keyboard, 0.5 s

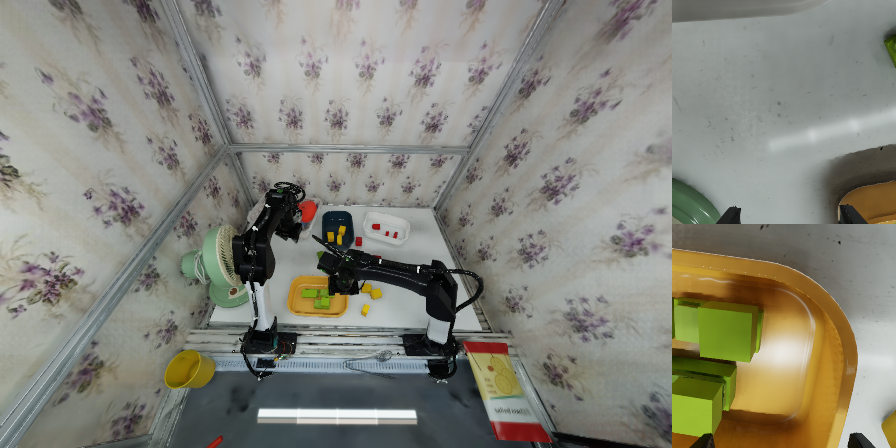R 34 756 315, -8 99 8, 99 7 9, 58. L -187 699 523, 1 100 -1, 96 -1 -28, 43. Camera 854, 1 75 66, 100 -2 0

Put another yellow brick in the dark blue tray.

R> d71 f8 s4 i3 q5 l2 x1 L> x1
